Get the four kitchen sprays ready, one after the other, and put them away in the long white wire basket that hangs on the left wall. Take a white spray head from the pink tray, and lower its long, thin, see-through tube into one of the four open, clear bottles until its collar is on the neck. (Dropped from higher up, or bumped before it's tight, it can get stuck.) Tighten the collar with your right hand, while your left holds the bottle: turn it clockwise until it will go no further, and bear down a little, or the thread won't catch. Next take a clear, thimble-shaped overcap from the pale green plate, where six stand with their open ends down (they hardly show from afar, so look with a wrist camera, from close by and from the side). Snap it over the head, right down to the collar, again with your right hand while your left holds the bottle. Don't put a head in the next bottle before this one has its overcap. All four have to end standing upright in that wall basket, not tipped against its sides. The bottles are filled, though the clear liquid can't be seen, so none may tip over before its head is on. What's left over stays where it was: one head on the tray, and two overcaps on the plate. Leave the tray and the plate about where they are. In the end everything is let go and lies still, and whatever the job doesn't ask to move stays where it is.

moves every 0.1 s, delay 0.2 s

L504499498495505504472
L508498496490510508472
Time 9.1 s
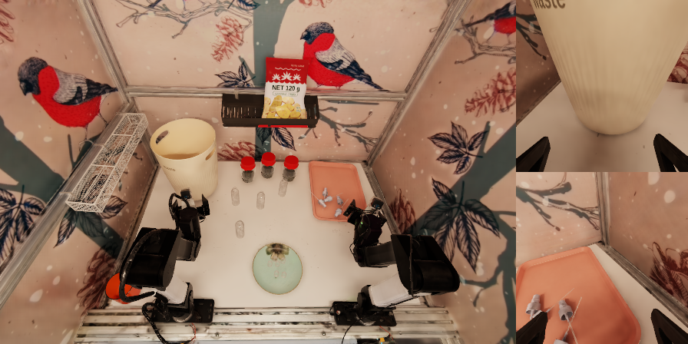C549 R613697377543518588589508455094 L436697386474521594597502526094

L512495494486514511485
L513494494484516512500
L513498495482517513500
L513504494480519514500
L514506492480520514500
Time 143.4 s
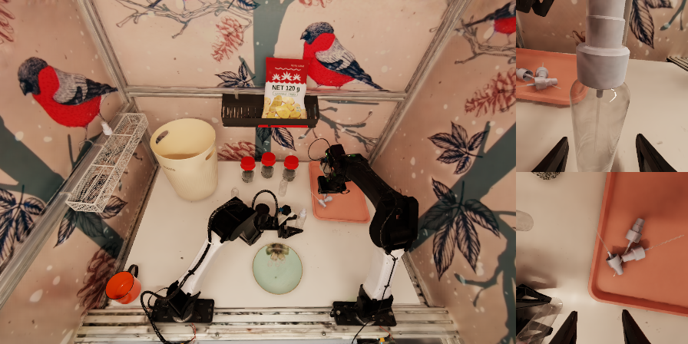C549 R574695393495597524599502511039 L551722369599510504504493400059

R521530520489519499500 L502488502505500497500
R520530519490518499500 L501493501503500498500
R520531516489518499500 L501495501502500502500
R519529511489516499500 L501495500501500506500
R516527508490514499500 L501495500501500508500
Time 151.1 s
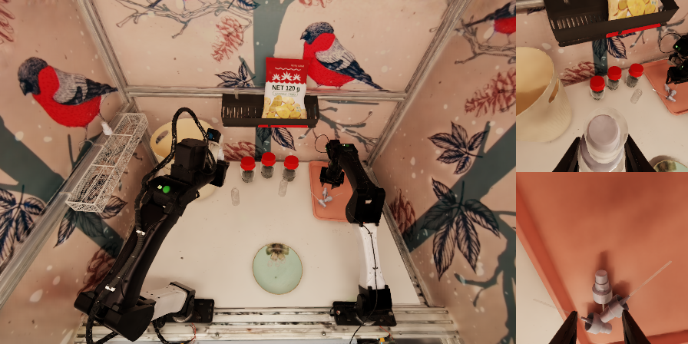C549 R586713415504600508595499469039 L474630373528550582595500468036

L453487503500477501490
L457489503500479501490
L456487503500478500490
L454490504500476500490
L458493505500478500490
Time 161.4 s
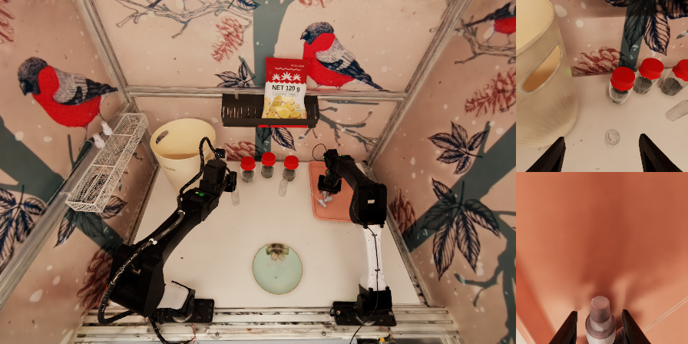C549 R586725414505599512596499471039 L475669394512550586599500486066

L543519508503520498500
L535518504502516499500
L535517504503517499500
L537515505504517498500
L543519507504520498500
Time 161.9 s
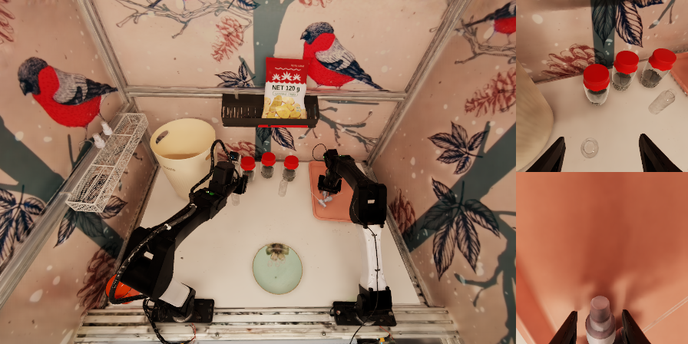C549 R586725414505599512596499471039 L485675398526550583596499471066

L535516504503516498500
L536512504504517498500
L538508505505518497500
L545512508505520497500
L537506506505517497500
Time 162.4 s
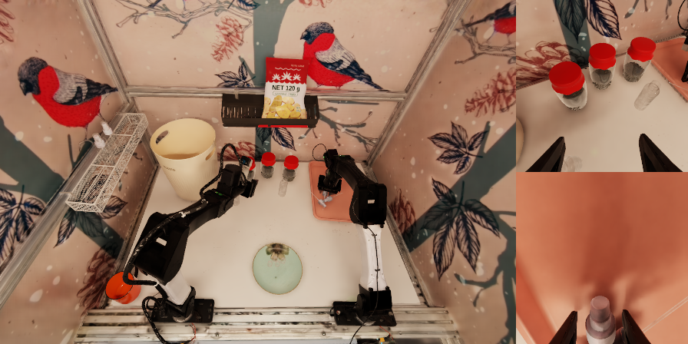C549 R586725414505599512596499471039 L497684400540550576589498454066

L537504506506517496500
L539502506507518496500
L544505508507519495500
L537505504506517496500
L532504502505516497500
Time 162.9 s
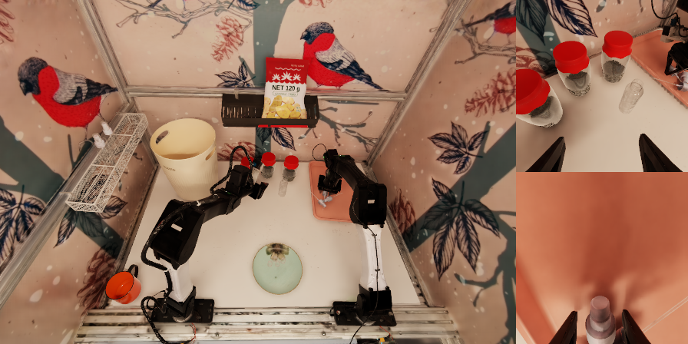C549 R586725414505599512596499471039 L509692404554549568579497439066

L528499503505514496500
L528498504506513496500
L525500501505512497500
L522502499504511497500
L519499499504510497500
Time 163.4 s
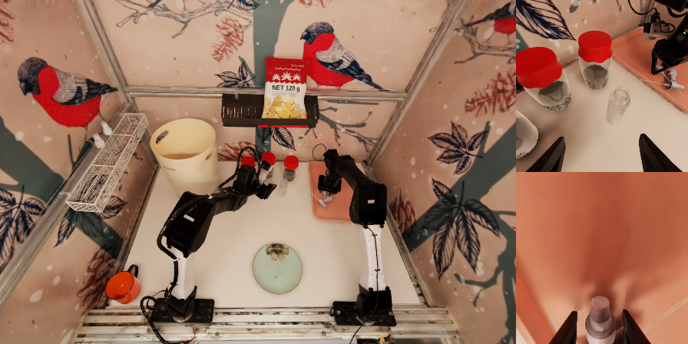C549 R586725414505599512596499471039 L518697406563547562571497430066

L517498499504509497500
L516498499504509498500
L516498499503509498500
L516499499503508498500
L513499497503507498500
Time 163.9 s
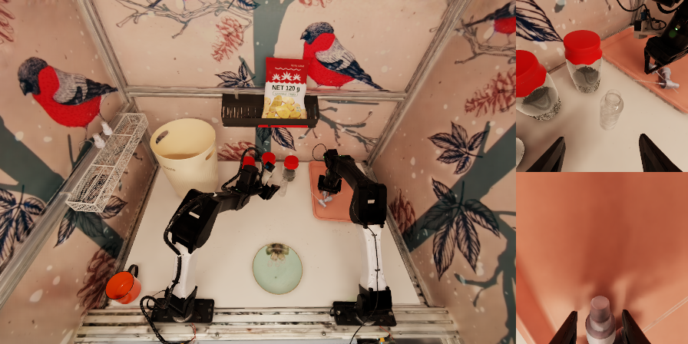C549 R586725414505599512596499471039 L522699407568546557566497425066

L510499496502506498500
L508498496502505498500
L507497497502505498500
L507497497502505498500
L507497497502505498500
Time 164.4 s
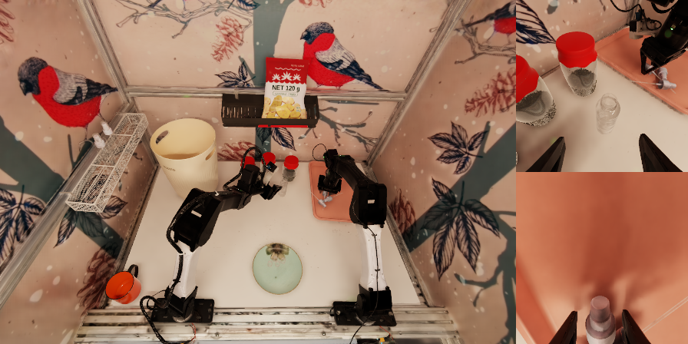C549 R586725414505599512596499471039 L524700407569546556564497423066

L506497498502504498500
L504498499502502499500
L503498500
L502499500
hold
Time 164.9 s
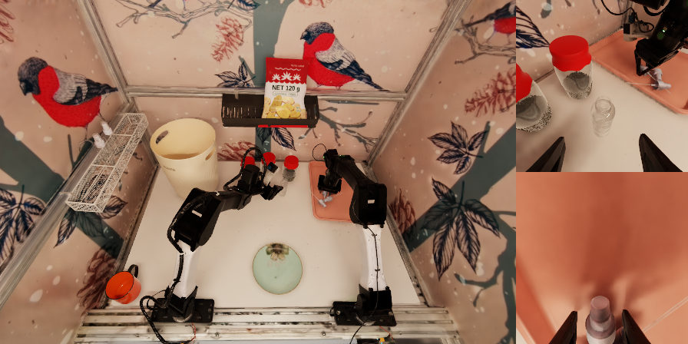C549 R586725414505599512596499471039 L526700407572544554561498420066

hold
hold
hold
R500501500500500500470
R500500500500500500470
R500500500500500500484
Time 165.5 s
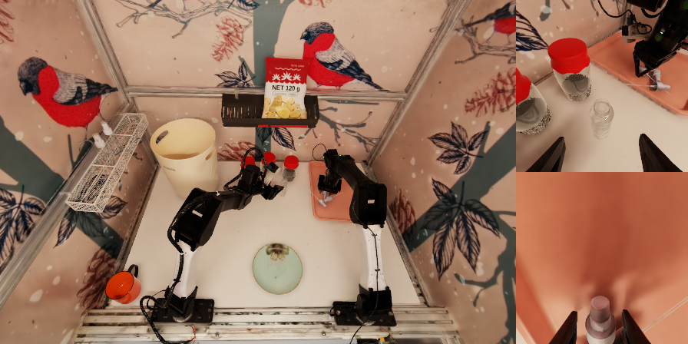C549 R586725414505599512596499471033 L526699407573543554560498420066

R500501499500500500486
R500500500500500500486
R500501499500500500486
R502498504502500500490
R503495509503500499490
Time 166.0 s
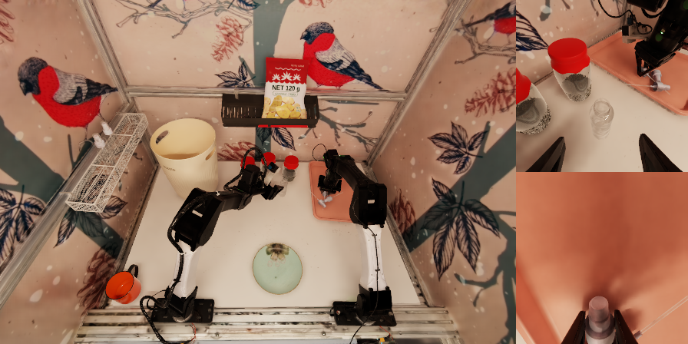C549 R586725414505599511596499471025 L526699407573543554560498420066

R505492515506500498490
R506490521508500498490
R508489525510500497490
R509489529511500496490
R511489530513500495490
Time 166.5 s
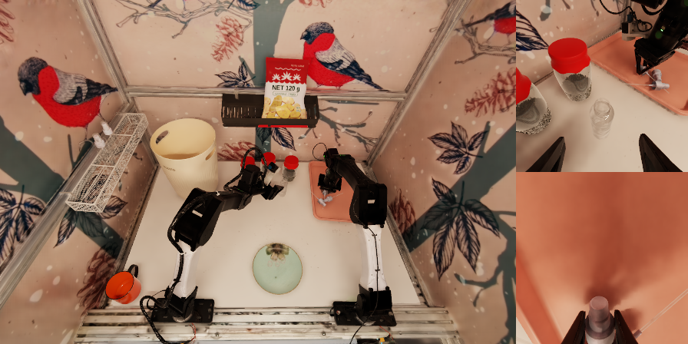C549 R586724415505599513596499471025 L526699407572543554560498420066

R512490530515500494490
R513489528516500494490
R513484527517500493490
R511470523520500493490
R509458521524500492490
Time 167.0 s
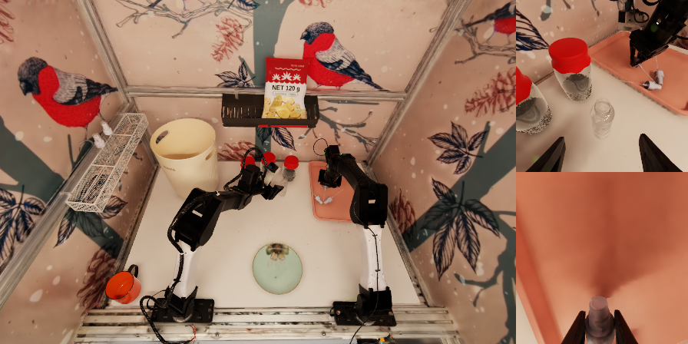C549 R588721423509596527596499471025 L526699407572543554560498420066

R506449513525500492490
R502443511526500492490
R501451512523500493490
R495455509522498496490
R491458504521496499490
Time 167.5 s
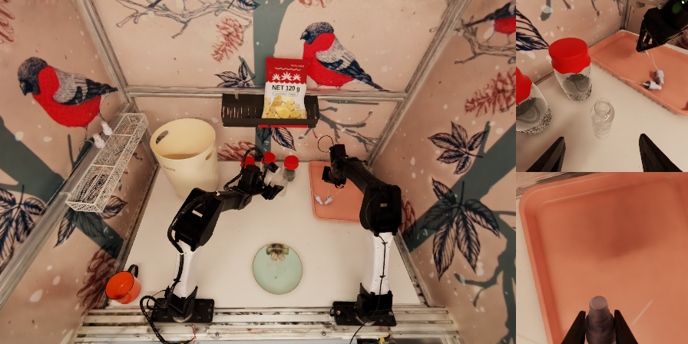C549 R591711423515589543596498470025 L526699407572543554560498420066

R492469502516496500490
R488465501518493505490
R481463500519489510490
R477464492519485513490
R475459493521483515490
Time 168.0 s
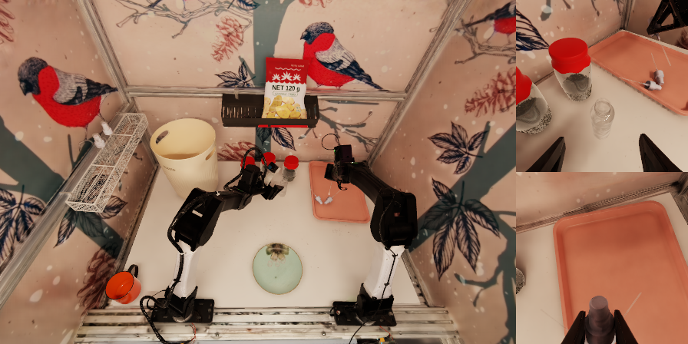C549 R589697418513578561596504474025 L526699407572543554560498420066

R474457494522481515490
R476457494523481515490
R476459493522480514490
R474460492522479514490
R474460491523478513490
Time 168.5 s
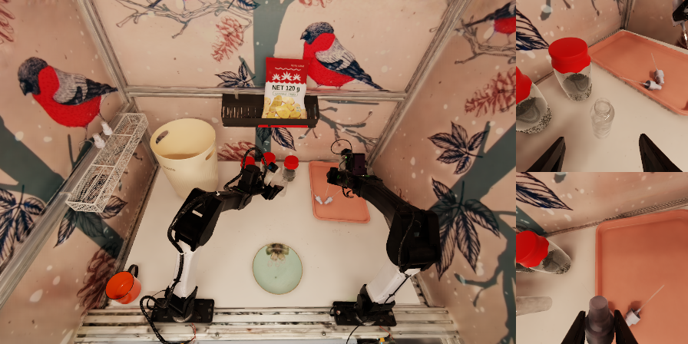C549 R582686409487567573597525494025 L526699407572543554560498420066

R474459489523477512490
R474459488523477511490
R474458487524476510490
R474460485524476509490
R474461483524475508490
